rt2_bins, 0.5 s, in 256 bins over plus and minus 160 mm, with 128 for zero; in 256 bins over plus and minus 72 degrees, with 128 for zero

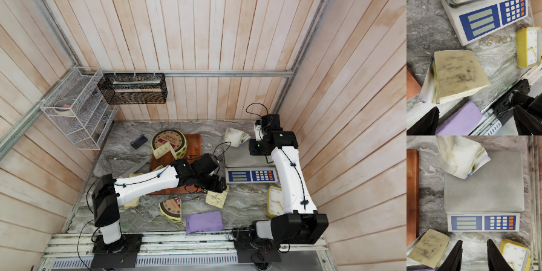R 316 -314 259, 46 1 -89, -1 -100 -1, 27. L 196 -130 153, 12 -52 -84, -39 -81 45, 93. Camera -114 -66 890, 63 -2 -77, -2 -100 0

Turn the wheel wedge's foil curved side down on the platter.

0 128 128 128 128 128 128 183 128 128 128 128 128 128 3
